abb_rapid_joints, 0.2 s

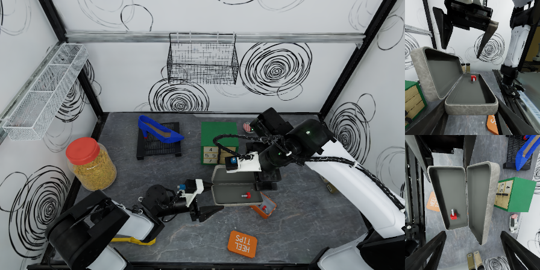R joints 38 86 96 -80 -6 -58, 239 -93 269, 21 28 -94, 96 10 25, 92. L joints -38 89 15 79 42 -3, 195 7 197, 16 -98 8, -99 -16 0, 69. Camera -117 58 861, 64 -1 -76, 0 -100 1
T_ROB_R: MoveAbsJ [37.5,86.4,96.1,-80.0,-5.7,-58.3], vmax, fine, tool0;
T_ROB_R: g_MoveTo 92.4;
T_ROB_L: MoveAbsJ [-38.3,88.9,14.9,79.3,41.8,-3.3], vmax, fine, tool0;
T_ROB_L: g_MoveTo 68.5;

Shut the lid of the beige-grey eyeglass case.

T_ROB_R: MoveAbsJ [37.7,87.0,95.9,-78.3,-5.0,-57.8], vmax, fine, tool0;
T_ROB_R: g_MoveTo 92.7;
T_ROB_L: g_MoveTo 27.2;
